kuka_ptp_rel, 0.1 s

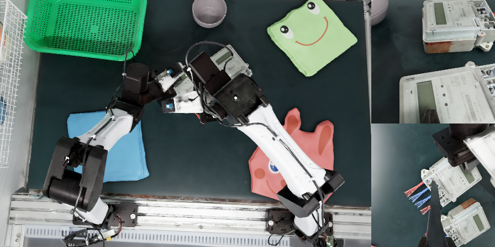R joints 43 125 135 -84 -2 -57, 335 23 212, 17 20 -96, 96 18 20, 18. L joints -16 112 56 15 31 26, 429 97 63, 48 -67 -56, -82 -58 -2, 0. Camera 175 59 940, 13 1 -99, 4 -100 0

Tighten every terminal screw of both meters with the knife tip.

R: PTP_REL {A1 0.01, A2 -0.11, A3 -0.10, A4 0.02, A5 0.00, A6 0.01}
R: GRIP(0.0)
